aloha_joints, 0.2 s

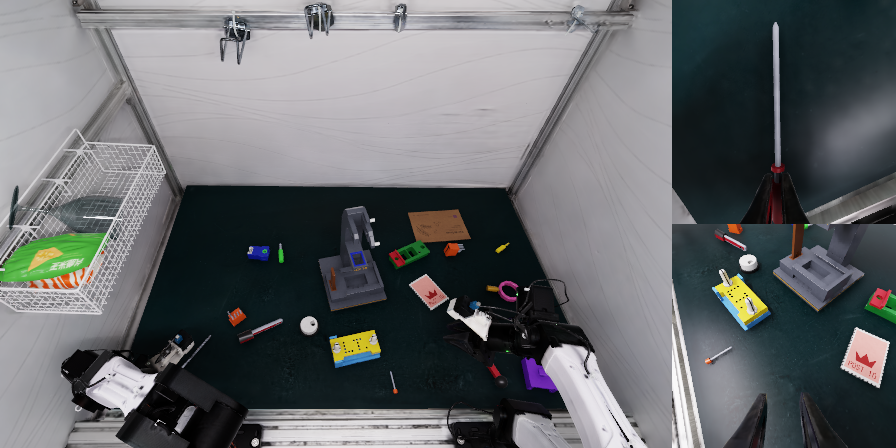R joints -9 51 31 -49 -47 -63, 190 -210 121, 35 68 -64, 89 -46 -1, 25. L joints 65 63 29 -51 22 100, 124 421 40, 37 -8 -93, -55 -82 -15, 9. Camera -121 56 877, 64 -1 -77, -1 -100 1
[1.136, 1.102, 0.504, -0.888, 0.389, 1.737, 0.10, -0.163, 0.891, 0.539, -0.862, -0.821, -1.096, 0.27]

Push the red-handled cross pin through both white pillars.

[1.135, 1.104, 0.514, -0.898, 0.398, 1.735, 0.00, -0.163, 0.891, 0.539, -0.862, -0.821, -1.096, 0.28]
